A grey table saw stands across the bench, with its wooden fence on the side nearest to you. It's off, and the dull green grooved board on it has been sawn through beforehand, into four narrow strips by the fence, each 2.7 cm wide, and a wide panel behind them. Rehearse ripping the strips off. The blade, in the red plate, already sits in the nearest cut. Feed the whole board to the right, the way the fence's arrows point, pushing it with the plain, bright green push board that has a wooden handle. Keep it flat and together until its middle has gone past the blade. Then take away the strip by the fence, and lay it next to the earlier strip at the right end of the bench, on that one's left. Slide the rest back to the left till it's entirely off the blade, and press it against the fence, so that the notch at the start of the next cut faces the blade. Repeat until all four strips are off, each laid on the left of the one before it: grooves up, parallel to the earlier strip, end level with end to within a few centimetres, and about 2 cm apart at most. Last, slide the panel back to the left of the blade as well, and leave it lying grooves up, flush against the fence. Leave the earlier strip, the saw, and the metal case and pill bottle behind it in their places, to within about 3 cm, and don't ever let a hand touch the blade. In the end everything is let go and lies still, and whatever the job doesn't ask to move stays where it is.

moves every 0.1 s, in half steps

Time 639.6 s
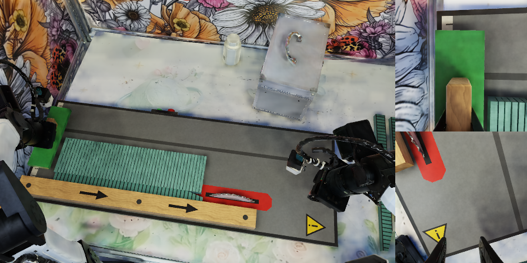C564 R564696303476596513548500588037 L395707348498592540598509484020

L501484506506502501490
L500486502
L500492500
hold
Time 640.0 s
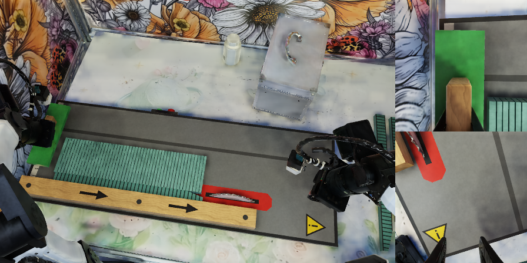C564 R564696303476596513548500588037 L395704349498590543598510484020

hold
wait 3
L500514498
L497524496502500500490
L498522498
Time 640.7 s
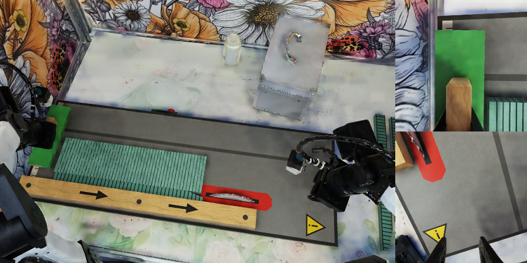C564 R564696303476596513548500588037 L396707348498591542598510484020

L499514494
L499502494506500501490
L499498496506500501490
L501500494
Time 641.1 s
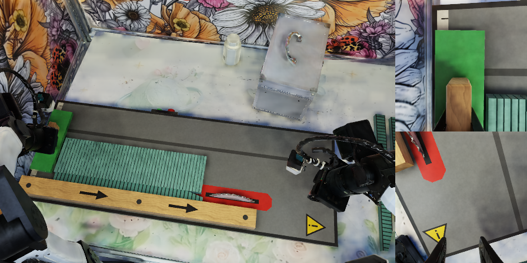C564 R564696303476596513548500588037 L396709346498590543598509484020

L501500496502500500490
L503504493
L504508491
L503506491500500498490
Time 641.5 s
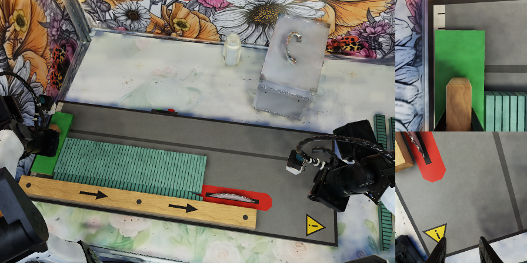C564 R564696303476596513548500588037 L397710344499591542598509484020

hold
L498496502
L498496502
L498496502
L498496502
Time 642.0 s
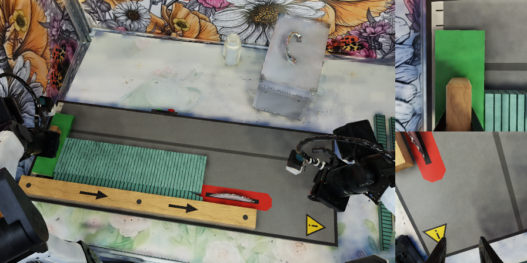C564 R564696303476596513548500588037 L397710344499591542598509484020

L498496502
L498496502
L498496502
L498496502
L498496502
L498496502
L498496502
L498496502
L510498498500498498490
L520500496497498494490
L533504490496498489490
L544510484493498483490
